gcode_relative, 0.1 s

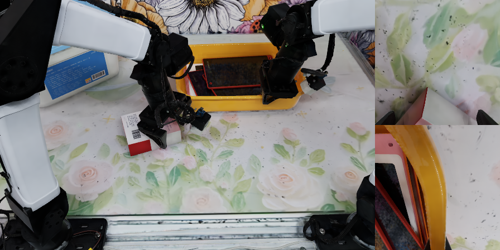R 323 -166 61, 15 12 -98, -99 -3 -16, 8. L 240 79 34, -8 -18 -98, -84 54 -3, 82. Camera -196 42 547, 67 0 -75, -1 -100 -1

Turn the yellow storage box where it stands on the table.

T1 G91 G1 X-0.3 Y0.1 Z0.0 A0.0 B0.0 C0.0 S0.8
T2 G91 G1 X8.7 Y10.4 Z0.1 A0.6 B-0.4 C-0.5 S80.7
